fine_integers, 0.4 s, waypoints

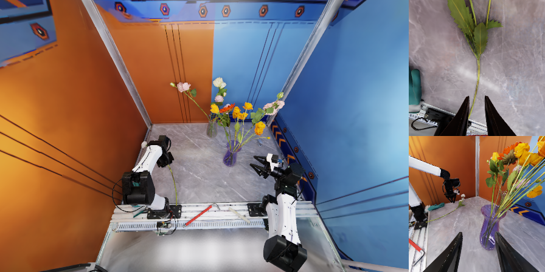R 198 -219 252, 57 82 -1, 82 -57 1, 56. L 266 311 103, 6 5 -100, 51 -86 -1, 26. Camera -133 59 878, 64 -1 -77, -2 -100 -1
19800,-21944,25192,-16553,-8694,-16361,5555,26558,31134,10307,-29947,-8232,-1100,2628

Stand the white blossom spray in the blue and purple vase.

19794,-21937,25193,-16539,-8711,-16353,5538,28283,31917,4934,-29695,-8740,-1825,2540
